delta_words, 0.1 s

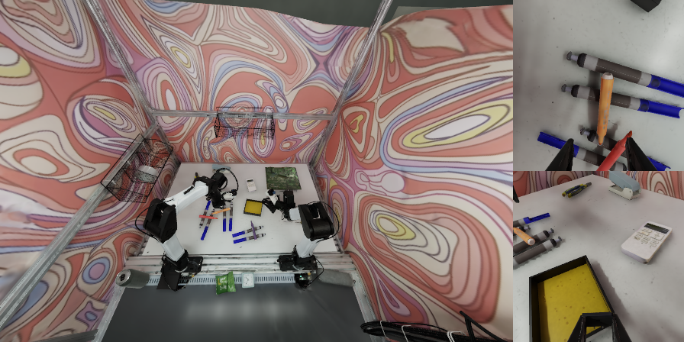R 74 846 474, -79 39 46, 54 11 84, 24. L -196 816 434, 11 99 7, 35 3 -94, 44. Camera 921, 2 75 66, 100 -3 0

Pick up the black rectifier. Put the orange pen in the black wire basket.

R left 8 up 16 away 1 tipaway 7 ccw 7 tipleft 3 close 24 L left 1 down 3 near 4 tipnear 1 open 1
